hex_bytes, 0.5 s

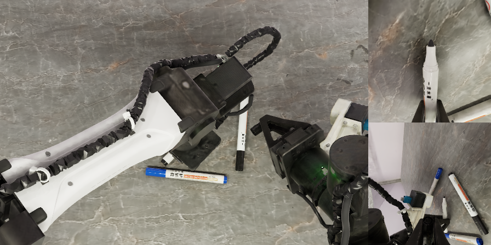R 126 634 138, -45 53 71, 33 84 -43, 14. L -2 729 130, 0 100 0, 72 0 -69, 13. Camera 751, 0 98 22, 100 0 0

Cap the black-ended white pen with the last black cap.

7258068F07F67FC7FCFFF7008196985757ED88BFFF
